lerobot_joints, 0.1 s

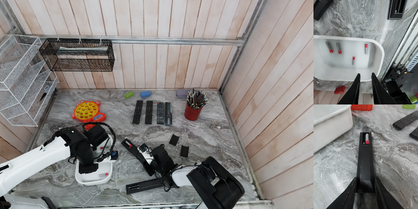R joints 40 93 24 28 -7 -7, 265 -58 22, 50 58 -64, 76 -65 0, 40. L joints -39 82 64 -72 0 38, 183 156 119, 0 0 -100, -97 -23 0, 26. Camera -86 -97 879, 64 -1 -77, 2 -100 3
{"right_j1.pos": 39.5, "right_j2.pos": 92.6, "right_j3.pos": 24.1, "right_j4.pos": 28.2, "right_j5.pos": -7.2, "right_j6.pos": -7.1, "right_grip.pos": 43, "left_j1.pos": -39.0, "left_j2.pos": 81.8, "left_j3.pos": 64.0, "left_j4.pos": -72.3, "left_j5.pos": 0.1, "left_j6.pos": 37.6, "left_grip.pos": 27}

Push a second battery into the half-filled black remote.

{"right_j1.pos": 39.5, "right_j2.pos": 92.6, "right_j3.pos": 24.1, "right_j4.pos": 28.2, "right_j5.pos": -7.2, "right_j6.pos": -7.1, "right_grip.pos": 30, "left_j1.pos": -39.1, "left_j2.pos": 82.0, "left_j3.pos": 63.6, "left_j4.pos": -71.7, "left_j5.pos": -0.1, "left_j6.pos": 37.4, "left_grip.pos": 28}
